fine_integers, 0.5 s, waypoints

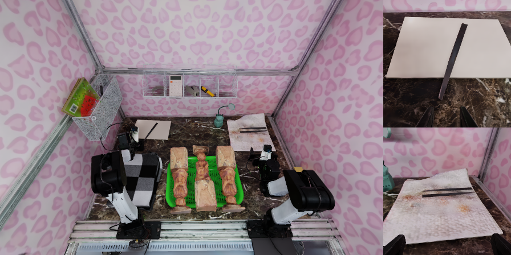R 365 -336 112, 98 -15 -16, -15 -99 6, 92. L 471 376 61, 79 -10 -60, -8 -99 6, 29. Camera -119 52 889, 65 0 -76, -1 -100 -1
36533,-33572,11165,22867,-1153,19435,9200,47118,37576,6099,27357,-753,13525,2894

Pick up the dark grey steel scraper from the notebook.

36534,-33572,11171,22865,-1153,19438,9200,50189,37634,3574,27312,-4886,11308,2804
